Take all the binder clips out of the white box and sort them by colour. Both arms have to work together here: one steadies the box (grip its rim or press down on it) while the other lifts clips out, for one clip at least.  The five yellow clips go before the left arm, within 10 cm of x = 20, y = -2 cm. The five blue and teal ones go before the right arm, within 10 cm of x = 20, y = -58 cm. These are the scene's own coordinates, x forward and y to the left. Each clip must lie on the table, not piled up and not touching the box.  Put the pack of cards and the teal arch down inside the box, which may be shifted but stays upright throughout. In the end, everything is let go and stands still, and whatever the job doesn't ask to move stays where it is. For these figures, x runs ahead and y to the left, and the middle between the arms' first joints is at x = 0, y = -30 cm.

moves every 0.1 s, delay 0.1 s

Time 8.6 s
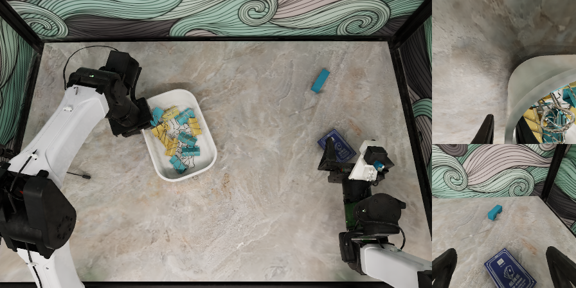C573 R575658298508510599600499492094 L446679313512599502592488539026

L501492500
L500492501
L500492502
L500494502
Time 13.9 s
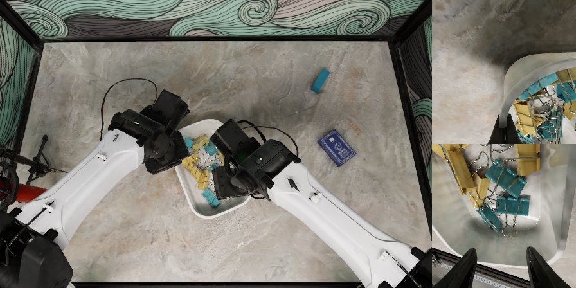C573 R502669271476597497596524516052 L469677291511599504592488538003

hold
R502506501503501497479
R504512501505502495479
R505518501506502493489
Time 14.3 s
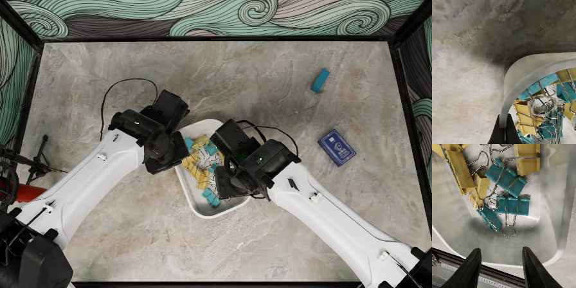C573 R502670272476597498596524516031 L469677291511599504592488538003

R506521501507503492500
R503515501506503494500
R501514502505503496500
R501513503504503497500
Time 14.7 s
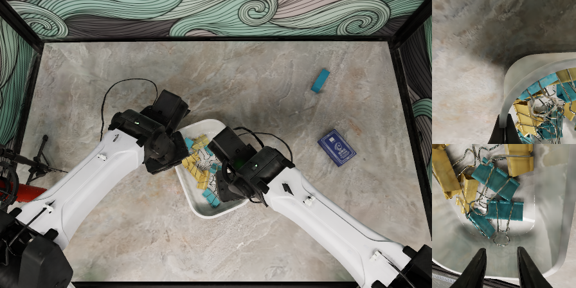C573 R503674271481598501597518516031 L469677291511599504592488538003

R501514502503502498500
R501512501502502498500
R500512500502502498500
R499512500502502498500
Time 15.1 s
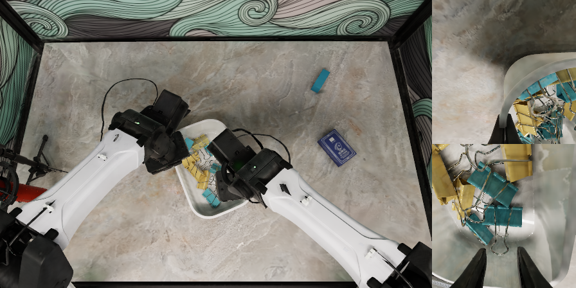C573 R503676272481598503597518516031 L469677291511599504592488538003

R500514499501502498500
R500513499501502498500
R501510499501502498500
R501507499502502498500
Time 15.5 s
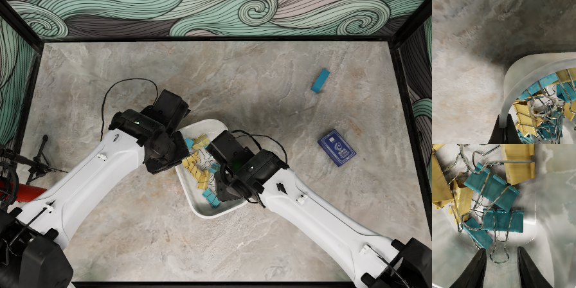C573 R503678272482598502597518516031 L469677291511599504592488538003

R501506498502502498500
R502505498
R502505498
R501503499
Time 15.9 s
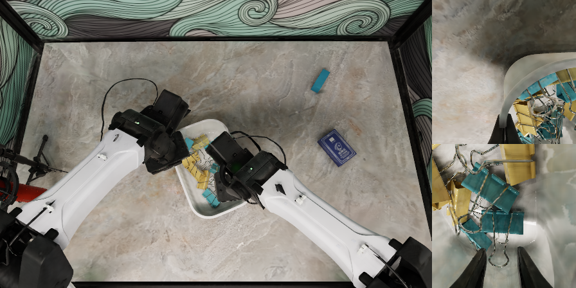C573 R503680272483598503597517515031 L469677291511599504592488538003

hold
hold
hold
hold
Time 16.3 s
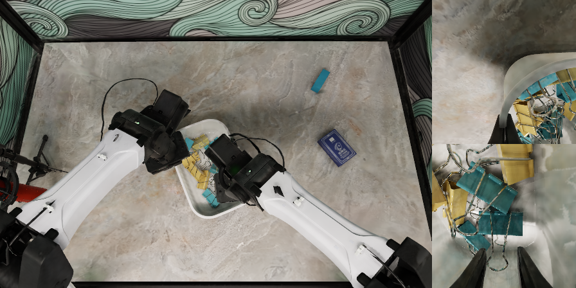C573 R503680272484599504598516514031 L469677291511599504592488538003

hold
hold
R500499499499499500469
R500499499499499500469
